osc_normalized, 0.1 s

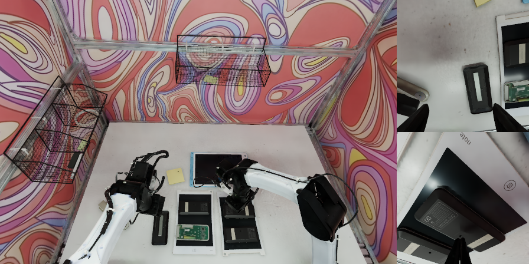R 258 -83 45, -9 -9 -99, 65 -76 1, 2. L 240 261 117, 24 -4 -97, -18 -98 0, 75. Camera -87 114 894, 66 -4 -75, -3 -100 3

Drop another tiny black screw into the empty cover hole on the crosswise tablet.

[0.000, -0.002, -0.001, 0.000, 0.000, 0.000, 1.00, 0.000, 0.000, 0.000, 0.000, 0.000, 0.000, -0.66]
